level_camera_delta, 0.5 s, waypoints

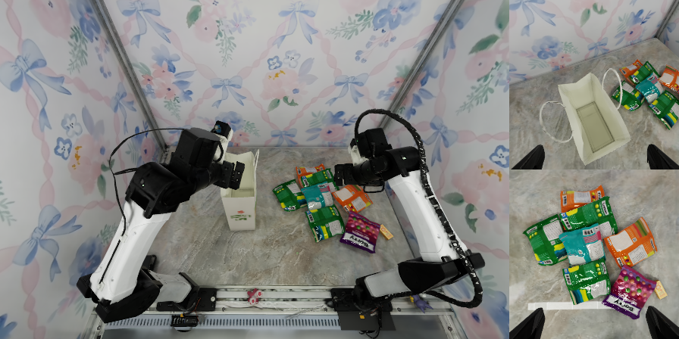R 328 591 433, 1 89 45, 100 -1 -1, 93. L -73 456 384, 31 59 75, 92 1 -39, 93. Camera 887, 1 78 62, 100 -1 0

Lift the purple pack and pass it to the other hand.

R500498498500500500500 L501496497499493500500
